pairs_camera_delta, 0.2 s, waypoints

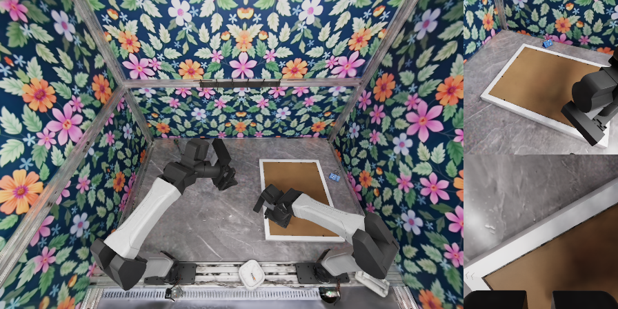R 226 308 833, -3 54 84, 51 -72 48, 0. L 0 86 712, 82 6 57, 36 71 -60, 58. Camera 903, -1 -63 -78

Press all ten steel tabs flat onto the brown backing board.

R: position x=-31 y=-11 z=+12 rotation rx=-4.4 ry=+21.5 rz=+30.6 | L: position x=+0 y=+0 z=+0 rotation rx=+0.0 ry=-0.3 rz=+0.1
